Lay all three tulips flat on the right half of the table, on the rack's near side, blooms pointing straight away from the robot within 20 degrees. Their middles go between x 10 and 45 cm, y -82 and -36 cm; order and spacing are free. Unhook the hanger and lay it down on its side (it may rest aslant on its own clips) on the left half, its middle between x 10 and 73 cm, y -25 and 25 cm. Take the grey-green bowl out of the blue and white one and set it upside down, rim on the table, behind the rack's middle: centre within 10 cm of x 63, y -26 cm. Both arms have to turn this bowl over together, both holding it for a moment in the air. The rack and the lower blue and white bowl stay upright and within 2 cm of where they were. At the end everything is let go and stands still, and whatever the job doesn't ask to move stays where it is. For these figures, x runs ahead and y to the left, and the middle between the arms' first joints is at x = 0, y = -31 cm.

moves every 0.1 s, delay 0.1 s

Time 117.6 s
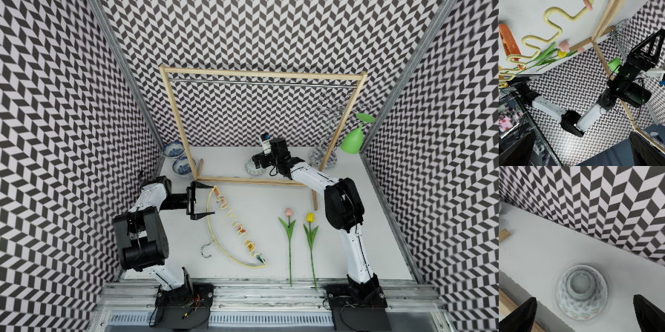C552 R514692418460554574588500548094 L465680350594528520495453588094

R504505492497500498500
R504503492
R504503493
R504502493
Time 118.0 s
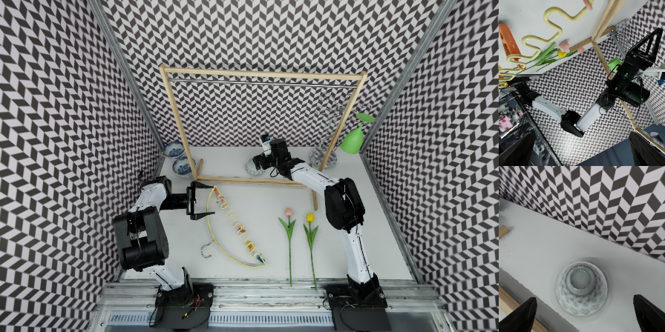C552 R514693418460555573588500548094 L465680350594528520495453588094

R504500494
R503497496
R501496498
R500497499
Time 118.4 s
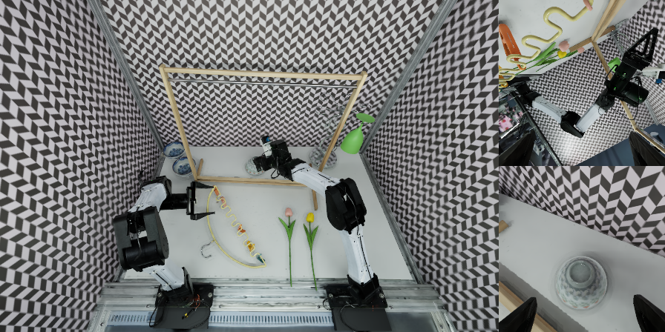C552 R515693416461557572588500548094 L465680350594528520495453588094

hold
R500502500
hold
hold
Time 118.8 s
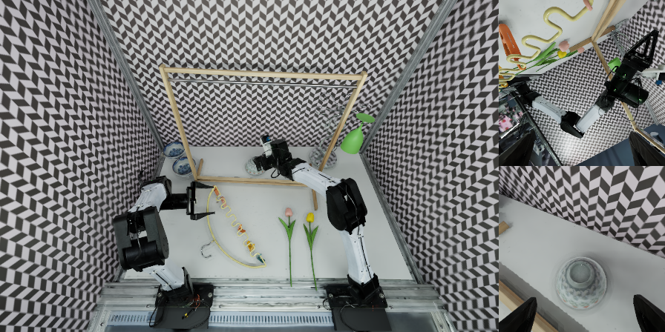C552 R515693416461557572588500548094 L465680350594528520495453588094

hold
hold
hold
hold
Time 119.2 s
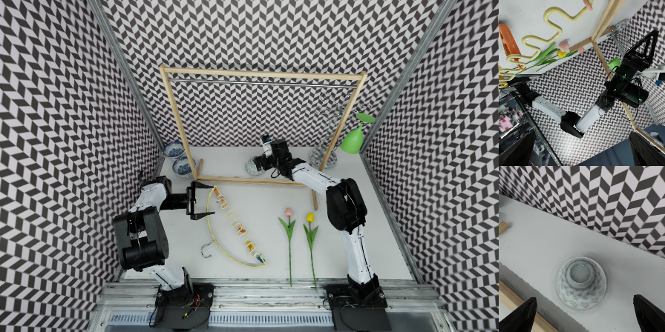C552 R515693416461557572588500548094 L465680350594528520495453588094

hold
hold
hold
hold
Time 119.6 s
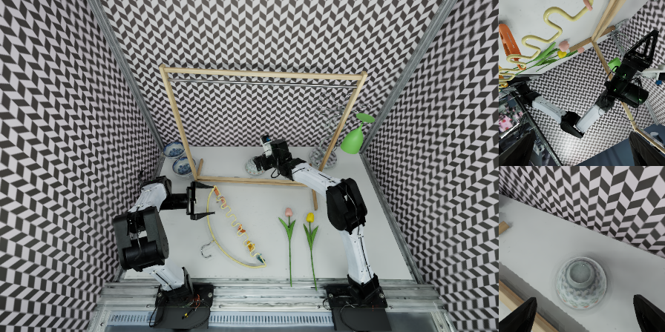C552 R515693416461557572588500548094 L465680350594528520495453588094

hold
hold
hold
hold
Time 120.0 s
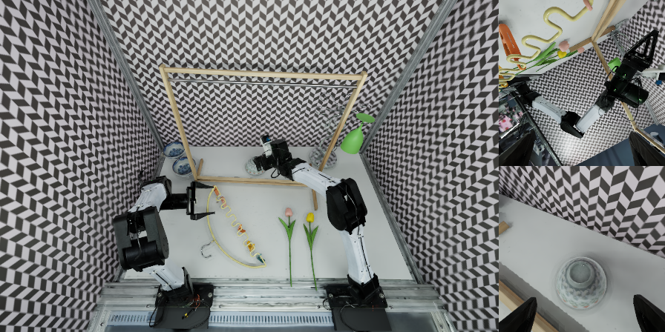C552 R515693416461557572588500548094 L465680350594528520495453588094

done
